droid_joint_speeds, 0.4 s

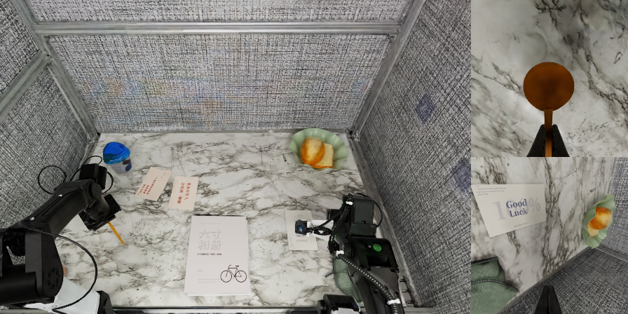R joints -4 43 42 -49 1 -90, 227 -324 172, 64 -6 -77, 77 -6 64, 0. L joints 8 89 55 -46 -8 -34, 291 369 68, 17 16 -97, 68 -74 0, 6. Camera -124 -53 888, 64 0 -77, 0 -100 0

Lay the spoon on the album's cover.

[0.00, 0.00, 0.00, 0.00, 0.00, 0.00, 1.00, -0.41, -0.17, 0.06, -0.26, -0.04, -0.24, 1.00]
